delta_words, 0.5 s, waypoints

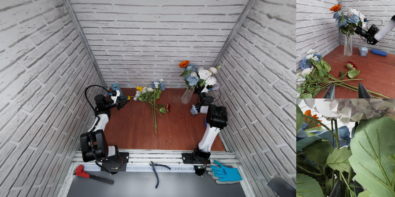R 443 608 666, -22 -44 87, 95 11 29, 13. L -150 599 472, 91 0 40, 40 -2 -91, 30. Camera 894, 1 78 63, 100 -1 0

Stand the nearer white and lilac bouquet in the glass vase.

R right 1 down 5 away 2 tipnear 1 close 1 L right 1 away 1 tipaway 0 open 1
